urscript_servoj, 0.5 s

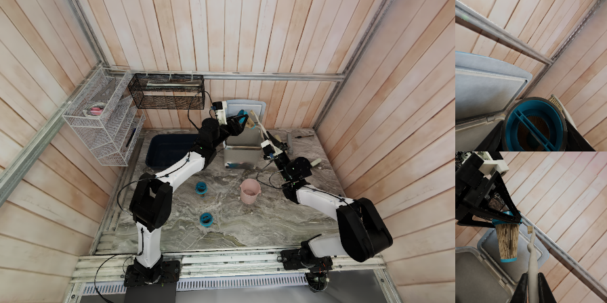R joints 17 81 36 64 -6 -42, 402 -167 325, 87 37 32, 8 -75 65, 9. L joints -34 115 93 28 15 -39, 493 -73 343, 66 -75 9, -63 -49 60, 57. Camera -92 52 865, 61 -8 -79, -9 -100 3
servoj([0.2946, 1.4164, 0.6349, 1.1245, -0.1047, -0.7361]) # right
rq_move(229) # right
servoj([-0.5874, 2.0060, 1.6249, 0.4855, 0.2604, -0.6821]) # left
rq_move(95) # left

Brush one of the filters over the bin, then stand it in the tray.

servoj([0.2937, 1.4059, 0.6259, 1.1089, -0.1143, -0.7465]) # right
rq_move(255) # right
servoj([-0.5863, 2.0001, 1.6153, 0.4882, 0.2499, -0.6968]) # left
rq_move(211) # left
